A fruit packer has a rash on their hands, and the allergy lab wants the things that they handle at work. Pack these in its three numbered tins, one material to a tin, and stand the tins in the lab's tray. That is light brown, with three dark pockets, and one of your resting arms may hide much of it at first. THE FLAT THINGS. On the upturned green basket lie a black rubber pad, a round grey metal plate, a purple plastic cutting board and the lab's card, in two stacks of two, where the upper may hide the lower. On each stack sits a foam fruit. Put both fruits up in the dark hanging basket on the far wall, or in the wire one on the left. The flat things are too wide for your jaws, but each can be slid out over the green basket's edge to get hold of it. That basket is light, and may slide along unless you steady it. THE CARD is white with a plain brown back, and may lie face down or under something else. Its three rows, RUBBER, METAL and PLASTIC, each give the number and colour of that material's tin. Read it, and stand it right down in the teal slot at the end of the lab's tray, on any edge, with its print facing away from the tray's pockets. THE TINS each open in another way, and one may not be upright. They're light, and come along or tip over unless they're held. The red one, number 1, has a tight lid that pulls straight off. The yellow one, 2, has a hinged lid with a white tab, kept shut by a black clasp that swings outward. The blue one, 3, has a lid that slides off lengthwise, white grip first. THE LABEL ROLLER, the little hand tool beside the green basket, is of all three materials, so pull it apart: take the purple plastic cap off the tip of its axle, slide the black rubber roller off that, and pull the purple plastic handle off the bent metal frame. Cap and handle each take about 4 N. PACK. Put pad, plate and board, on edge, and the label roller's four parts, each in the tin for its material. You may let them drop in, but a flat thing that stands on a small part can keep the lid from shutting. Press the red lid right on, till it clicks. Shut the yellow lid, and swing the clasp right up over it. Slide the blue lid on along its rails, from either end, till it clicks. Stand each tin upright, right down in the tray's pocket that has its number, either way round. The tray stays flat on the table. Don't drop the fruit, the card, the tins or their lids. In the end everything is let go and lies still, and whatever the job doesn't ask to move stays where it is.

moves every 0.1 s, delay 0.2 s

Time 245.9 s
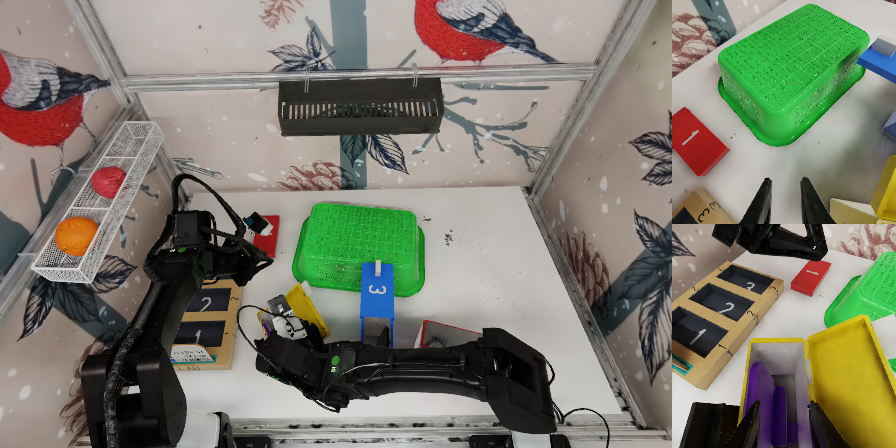C550 R467683331459555573587500549032 L456676370560564548562500422019

R502474496
R501475498501501504500
R501476500501501505500
R501476501501501505500
R501476501501501505500
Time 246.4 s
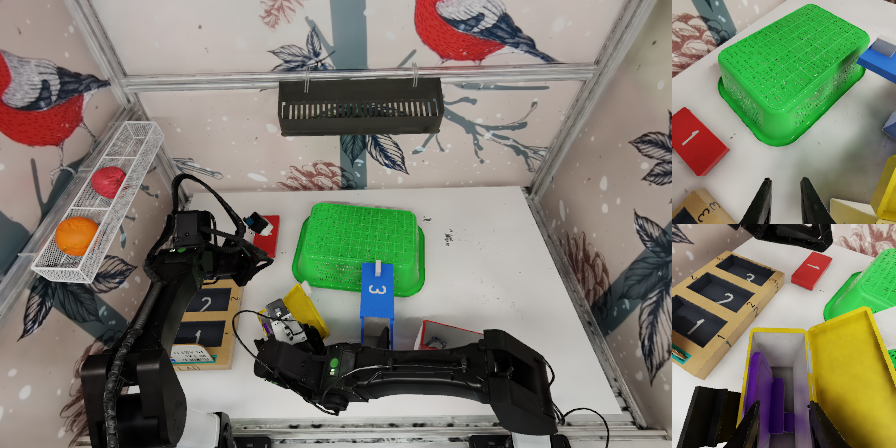C550 R468683329460558572586497550032 L456676370560564548562500422019

R501476501501501505500
R501477501501501505500
R500480501501501505500
R500488501500501503500
R500498500
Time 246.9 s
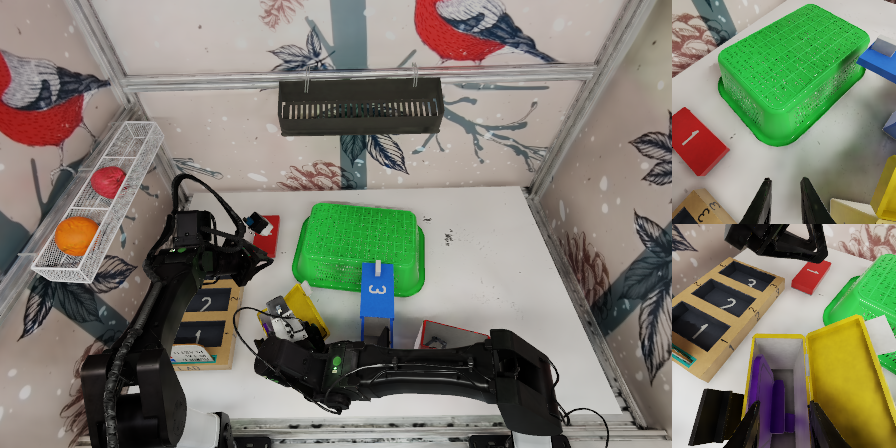C550 R468677329458555572587500550032 L456676370560564548562500422019

R501504500
R501505500
R500505500
R500504500
R500504500
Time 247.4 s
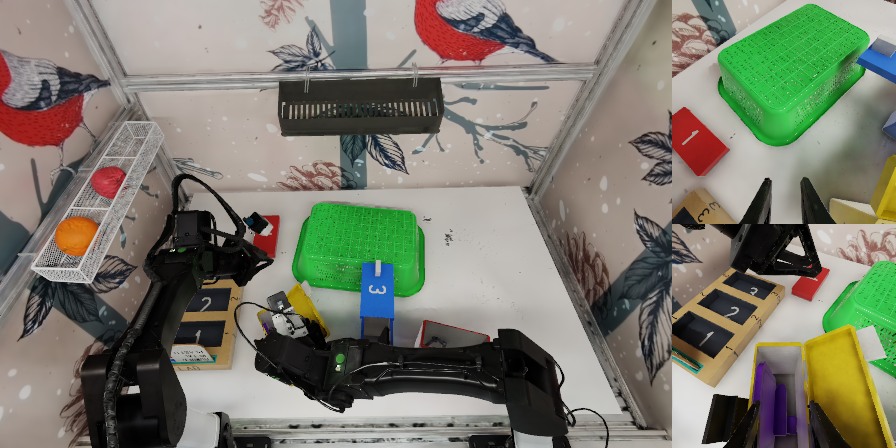C550 R468676329458555572587501549032 L456676370560564548562499422019

R500504500
R500504500
R500504500
R500504500
R505493503498503499500
R509483505497506499500
R527472514490513499511
R544466523484519499512
R564482530474523497525 L504493494496493502500
R579499535466525495519 L509486488492487504500
R587521532458523494527 L521479470486476507500
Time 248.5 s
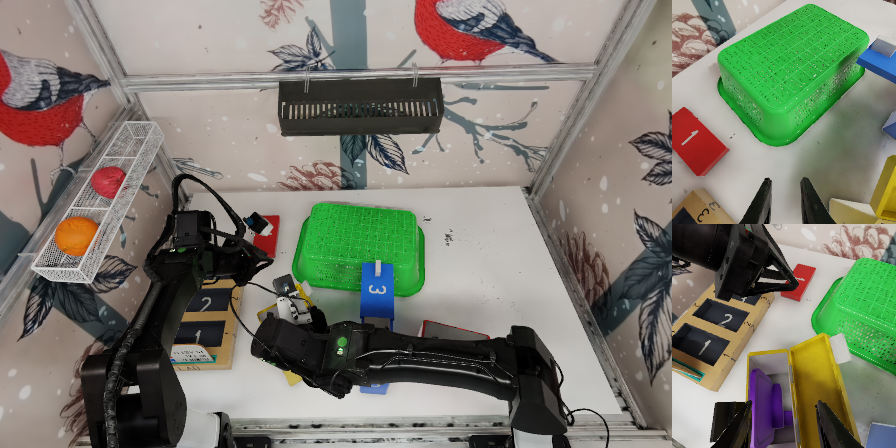C550 R475665335468562571593508535052 L456676370560564548563499422019

R586533526453521495518 L529475456481467509500
R578540520451516496522 L534477445481462509521
R567539517451513497513 L532483442482460509521
R548537510456507497507 L527494442485460508527
R534540505460502496500 L525501443488462507516
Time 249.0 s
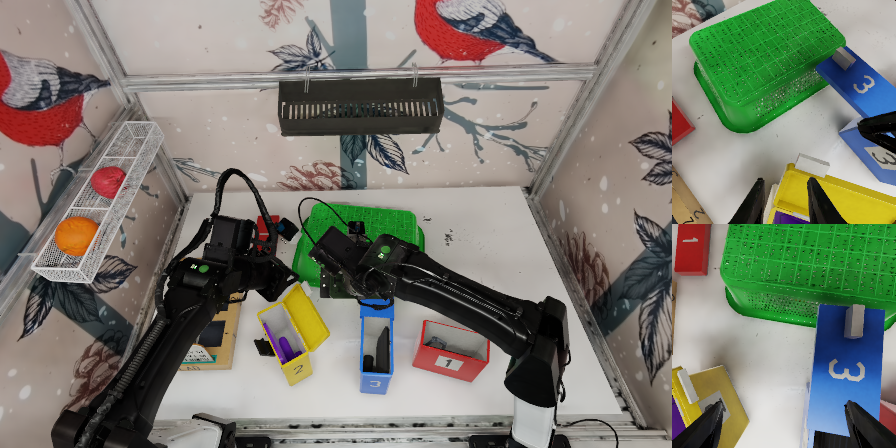C550 R505672352489589544599512500087 L474667351547575546575493435034

R522537494467497495500 L522506445494464507521
R514530489474495496500 L523506447500466506514
R507517486483495498500 L522511450509468504523
R504509488488496500500 L524517453515470503516
R502504490492497500500 L524527458526470500515
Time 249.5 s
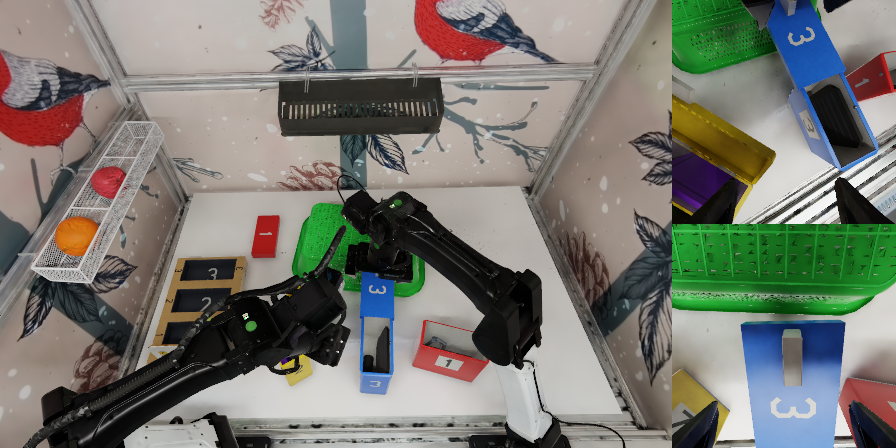C550 R517684360495599509599506488090 L493670319530586542588492454071

R502504493494497500500 L524537463534471497508
R503505495494498500500 L524545483544472492500
R503505495495498500500 L528544502551475486500
R503505496495499500500 L526533522548479483500
R502504498497499500500 L526521530542485482500
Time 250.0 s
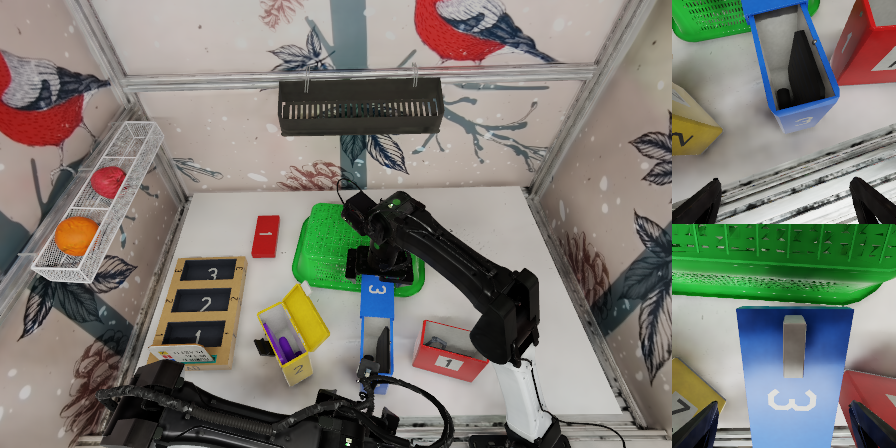C550 R518684357494600503599506491090 L506691295512568572596510475090

R501503499 L521507529532491484500
L517501527526495487500
L513494519519498491500
L511490512514500494500
L508488508511501497500
